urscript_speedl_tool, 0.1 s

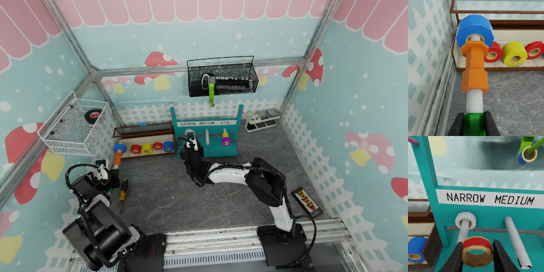R -67 642 503, -6 14 99, 100 -3 7, 32. L -460 728 374, -8 46 89, 100 -1 10, 21. Camera 852, -1 77 64, 100 1 0

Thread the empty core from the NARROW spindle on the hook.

speedl(in_tool([0.211, 0.173, 0.022, 0.04, -0.38, 0.01]), a=5) # right
rq_move(195) # right
speedl(in_tool([0.033, 0.192, -0.026, -0.21, 0.00, -0.07]), a=5) # left
rq_move(255) # left
